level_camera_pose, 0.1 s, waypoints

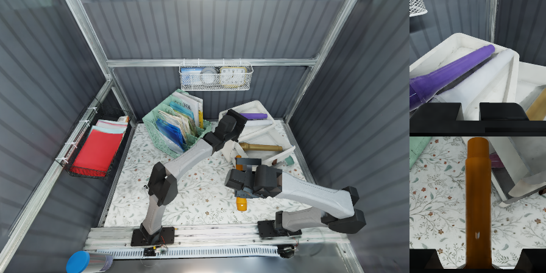R 146 683 230, -4 88 47, 100 6 -2, 31. L 171 645 531, 65 34 67, 72 1 -70, 0. Camera 899, -1 79 62, 100 1 0
R536671307496588547600506498031 L543661383565534567572501430000

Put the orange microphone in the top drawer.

R544657324496586552583532454000 L542669382563541566572500431000
